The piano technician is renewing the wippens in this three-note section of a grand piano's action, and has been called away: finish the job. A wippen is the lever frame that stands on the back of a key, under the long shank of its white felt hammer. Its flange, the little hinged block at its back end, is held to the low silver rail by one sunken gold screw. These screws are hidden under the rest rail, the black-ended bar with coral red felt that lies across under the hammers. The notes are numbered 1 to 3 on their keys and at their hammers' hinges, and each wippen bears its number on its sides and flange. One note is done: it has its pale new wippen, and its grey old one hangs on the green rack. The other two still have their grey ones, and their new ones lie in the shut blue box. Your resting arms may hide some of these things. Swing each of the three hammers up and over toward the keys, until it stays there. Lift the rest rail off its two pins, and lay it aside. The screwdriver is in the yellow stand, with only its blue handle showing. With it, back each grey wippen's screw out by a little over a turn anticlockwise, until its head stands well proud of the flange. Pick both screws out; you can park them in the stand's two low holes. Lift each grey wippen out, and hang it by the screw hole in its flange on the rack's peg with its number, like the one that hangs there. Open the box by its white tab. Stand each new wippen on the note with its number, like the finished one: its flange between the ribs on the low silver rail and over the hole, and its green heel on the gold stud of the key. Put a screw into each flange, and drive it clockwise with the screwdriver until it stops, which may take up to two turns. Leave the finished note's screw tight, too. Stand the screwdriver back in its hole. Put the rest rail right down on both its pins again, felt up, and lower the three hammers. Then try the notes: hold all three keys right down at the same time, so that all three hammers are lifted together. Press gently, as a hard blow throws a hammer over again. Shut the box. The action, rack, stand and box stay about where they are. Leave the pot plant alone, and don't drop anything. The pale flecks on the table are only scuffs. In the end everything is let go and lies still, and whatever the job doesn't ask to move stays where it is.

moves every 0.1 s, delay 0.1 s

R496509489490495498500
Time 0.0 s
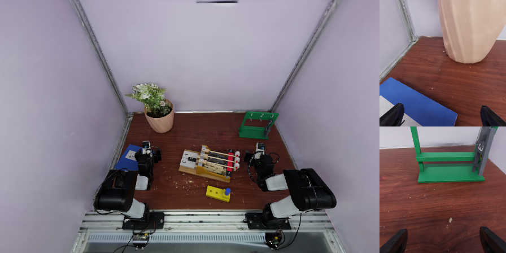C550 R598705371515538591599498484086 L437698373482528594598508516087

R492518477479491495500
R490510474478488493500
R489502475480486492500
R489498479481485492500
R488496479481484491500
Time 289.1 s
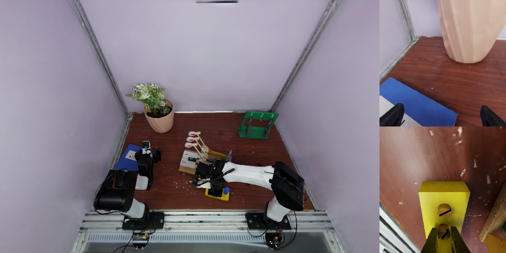C550 R533713314508600499523500597014 L437698373482528594598508516087

R499500500501500501510
R500500500500500501508
hold
hold
hold
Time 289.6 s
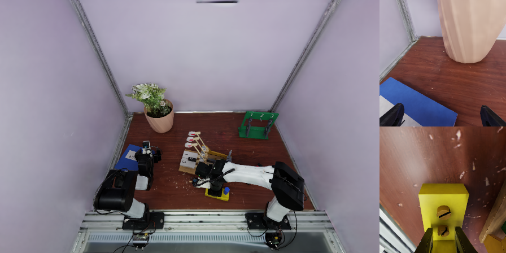C550 R532713314507600499523499597024 L437698373482528594598508516087

R506485495499500499500
R510470492498500499500
R506456500495501505500
R499447511493503512500
R495444531495503525500
R495445546497502534500
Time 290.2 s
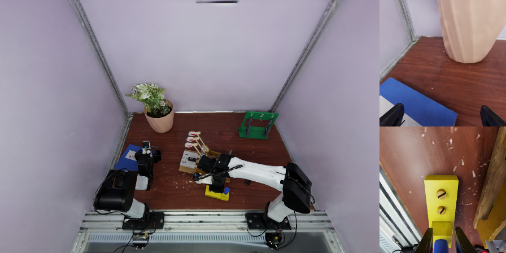C550 R532701317498600496525504597024 L437698373482528594598508516087

R499453557504499540500
R496458565512496544500
R496475561518494539500
R498490554521492533500
R503507537517493523500
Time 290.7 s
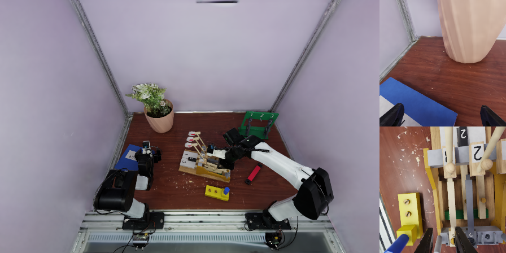C550 R537688341456589506531509595024 L437698373482528594598508516087

R506515526513495516500
R502508516510496511500
R497498511508496508500
R492491508507496506500
R493492505505497505500
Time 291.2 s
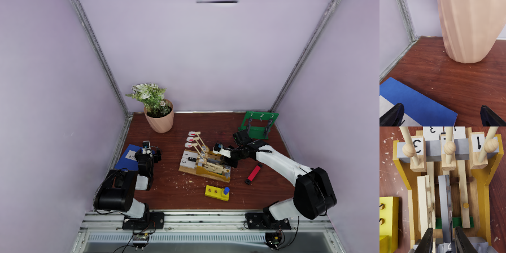C550 R541694349444582512527504596024 L437698373482528594598508516087

R495493503503498504500
R495494502503499503500
R496495501502499502500
R498496500
R499498500
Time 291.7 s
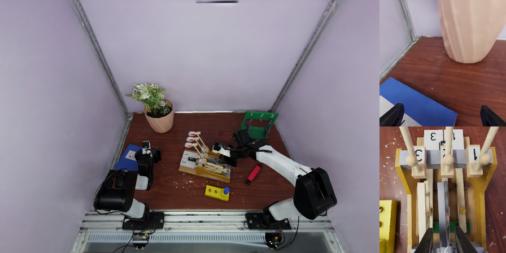C550 R540692350441580514525502597024 L437698373482528594598508516087

hold
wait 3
R496502502501500500500
R491504504501499501500
R488507506
R488510507501499500500
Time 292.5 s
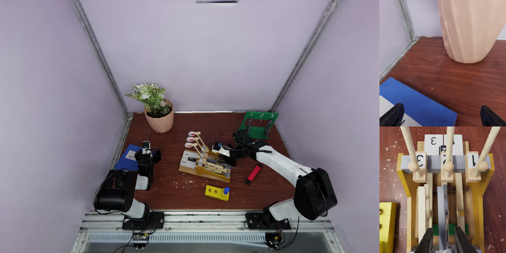C550 R538691350440578515524500597024 L437698373482528594598508516087

R487516508
R487520508
R488523505497502499500
R490526501496502498500
R494522500495503497500
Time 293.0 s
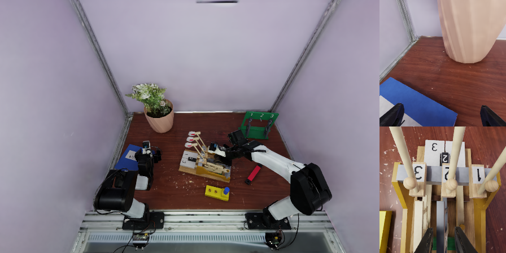C550 R533695352438577514521498598024 L437698373482528594598508516087

R498517501496503497500
R501512502497503497500
R502510503498503497500
R502511502498503497500
R502511502498503497500
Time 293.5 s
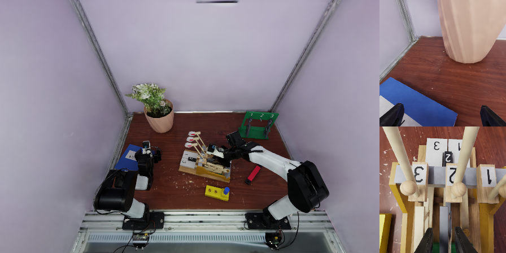C550 R532697352438578513521500598024 L437698373482528594598508516087

R502510501498503498500
R501507500498502498500
R501504500
hold
hold
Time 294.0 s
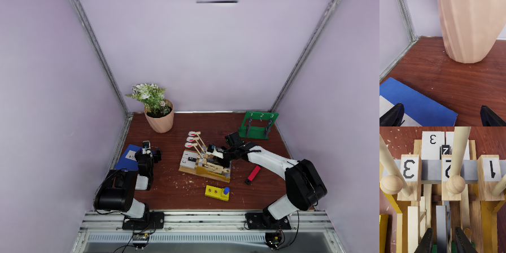C550 R532700352441579513523501597024 L437698373482528594598508516087

hold
R500499500500500500491
R500499500500500501491
R500499500500500501486
R500499500500499500488
R500499499499499500491
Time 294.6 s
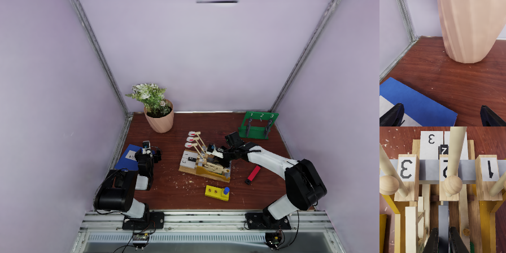C550 R532700353441579515524500597011 L437698373482528594598508516087

R500500496498499500492
R500500496498499500495
R500500496498499500495
R502497495
R504493494496500500492
R505489494496500500492
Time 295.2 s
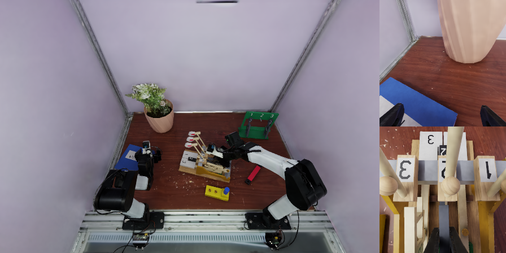C550 R532700353441579515524500597010 L437698373482528594598508516087

R507485494496500500492
R510480499500500501492
R512471507505500502492
R509473510507500503492
R504477508508499503492
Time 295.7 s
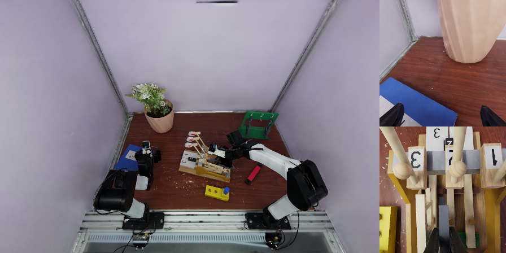C550 R535697350443581509524507597010 L437698373482528594598508516087

R501484505507499503492
R500488505506499502492
R500488506506499502492
R500488506506499502492
R500489506505500502492
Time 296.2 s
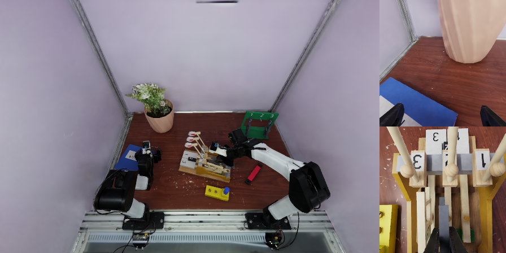C550 R536695350442581510523505597010 L437698373482528594598508516087

R499491505504500502492
R499494505503500501492
R498497504
R499498504
R499499503
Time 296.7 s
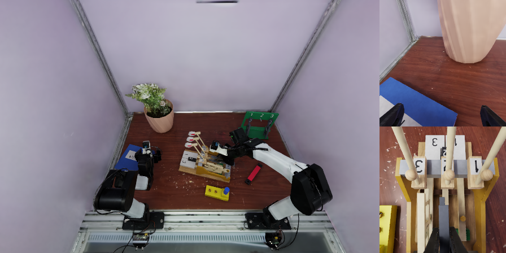C550 R536692351441580512523502597010 L437698373482528594598508516087

hold
hold
hold
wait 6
R517486496493499500492
R533471492487498500492
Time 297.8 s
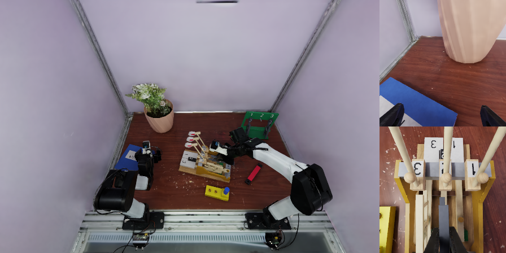C550 R536691352440579513523502597010 L437698373482528594598508516087

R546461504489498503492
R550465508491497505491
R554485513493495507491
R556498518496495508491
R557516522500495509491
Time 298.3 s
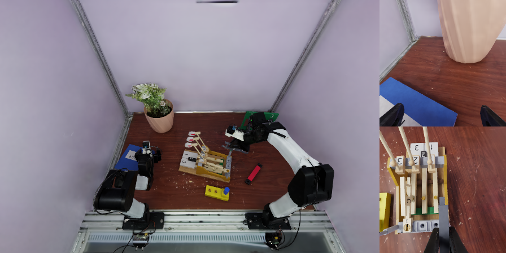C550 R557676364437576516528503596010 L437698373482528594598508516087

R554526524503495509491
R547537522505495509491
R542543521506496509492
R534547518507496509491
R530551515506497508491
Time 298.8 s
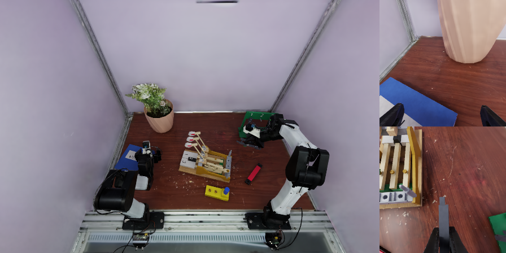C550 R581687377432570522530499595010 L437698373482528594598508516087

R521552508504498507492
R516551503501499507492
R506541497499498506492
R500533494498498505492
R494525489496498505491
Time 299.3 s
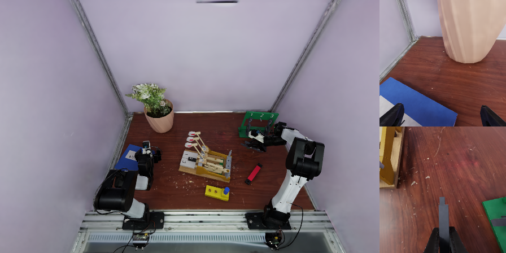C550 R592704383430566526530495595010 L437698373482528594598508516087

R492520486494499505492
R491516487494499505491
R492513487494499505492
R492511487494499505492
R492511487493500505492
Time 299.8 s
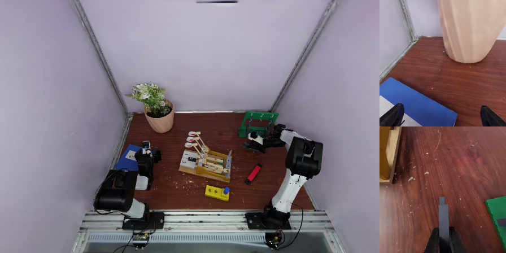C550 R592708383430566526529493595010 L437698373482528594598508516087

R492511486493500505492
R492511486493500506492
R494509489494500505492
R496505492495500503492
R497502495497500502492
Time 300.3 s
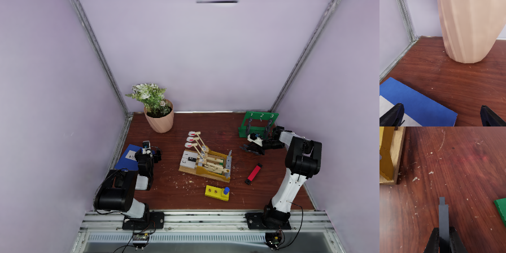C550 R591710381427564524529497596010 L437698373482528594598508516087

R498501495497500501492
R499501497
R500501498
hold
hold
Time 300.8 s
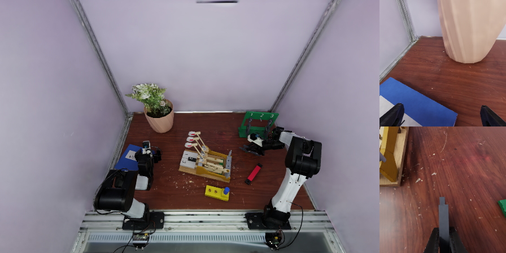C550 R590710380426564523529500596010 L437698373482528594598508516087

R500501500499500500533
R500501500499500500533
R501501500500500499525
R501499502
R501498502
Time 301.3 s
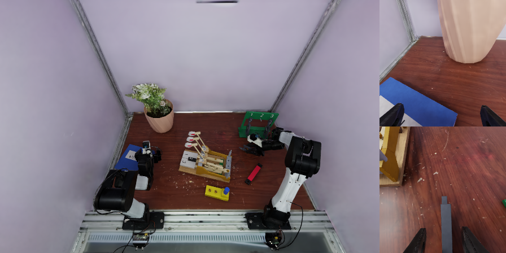C550 R590711379426564521529502596041 L437698373482528594598508516087

R502498502
R501489499500500499500
R499480495498500500500
R499468495497500500500
R501456497497501499500
R505453500489510499500
R507456499478519499500
R507467497468528501500
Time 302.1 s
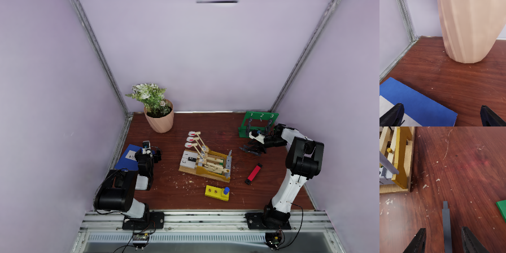C550 R590702379426564519533509594041 L437698373482528594598508516087

R507475496462534502500
R508480495459538502500
R509480496458541502500
R509480498459543501500
R508481498460543501500
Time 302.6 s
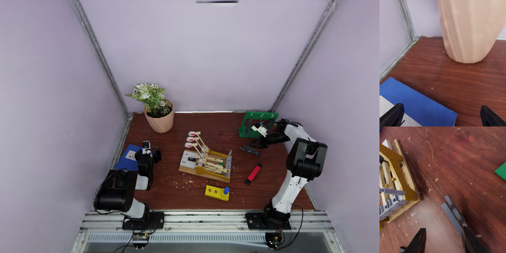C550 R593696378431571517563548561041 L437698373482528594598508516087

R508483498461544501500
R508484499462544501500
R509487499463545500500
R509487500465546500500
R509490501466547499500
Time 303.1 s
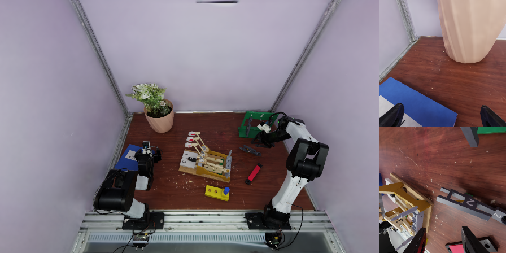C550 R595694377437576514576564493041 L437698373482528594598508516087

R509492501466548499500
R509493502468548498495
R509493503470547498495
R509496503471548497500
R510498504471550497500
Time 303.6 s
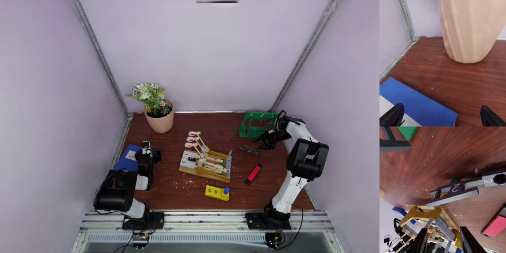C550 R598696376443581511553547429037 L437698373482528594598508516087

R510501505472550497500
R510504506474550496500
R508509503473551497500
R506515500471553498500
R505510500479539498500
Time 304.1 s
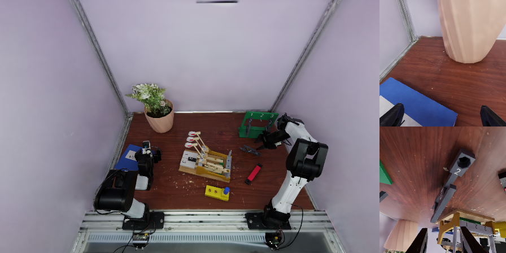C550 R600699376450586510501512401037 L437698373482528594598508516087

R505504502489525497500
R504499504496513496500
R503499504499507496500
R503497503501503496500
R502497503502502496500
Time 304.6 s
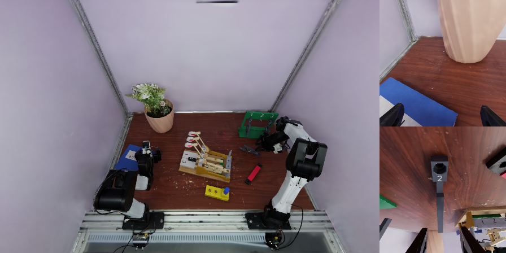C550 R601702375452587510474497404037 L437698373482528594598508516087

R502496502502500497500
R501496501502500497500
R501495501
R501497501
hold
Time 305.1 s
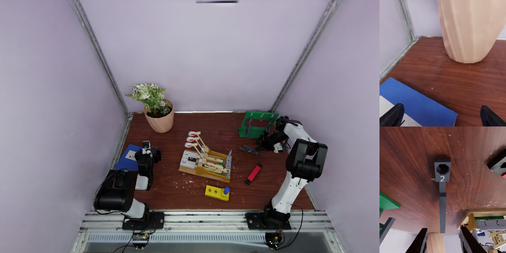C550 R601701376456589512473499404037 L437698373482528594598508516087

hold
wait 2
R498507504502500500500
R496514509504501498500
R493518508503501498500
R492517508503501499500
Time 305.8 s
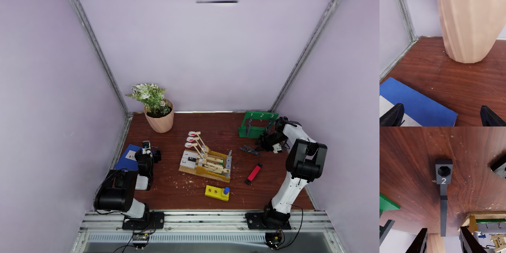C550 R600704376456589512473500404037 L437698373482528594598508516087

R493515508
R494516508
R493517505500501500500
R491517502498501500500
R494514501
